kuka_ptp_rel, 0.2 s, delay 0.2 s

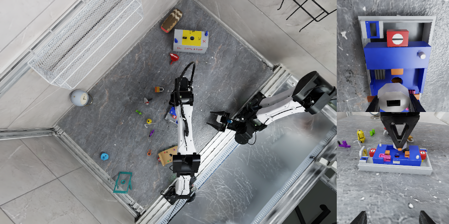R joints 90 74 8 24 59 38, 143 -86 70, 86 38 -34, 41 -91 1, 60. L joints -45 133 119 -74 0 25, 321 -27 73, 1 -2 -100, -95 -32 -1, 33. Camera 289 91 928, 5 -5 -100, -73 -68 0

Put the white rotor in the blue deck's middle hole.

R: PTP_REL {A1 0.02, A2 -0.29, A3 0.00, A4 -0.24, A5 -0.16, A6 -0.06}
L: PTP_REL {A1 0.07, A2 0.02, A3 0.05, A4 -0.06, A5 -0.01, A6 0.15}
L: GRIP(26.4)
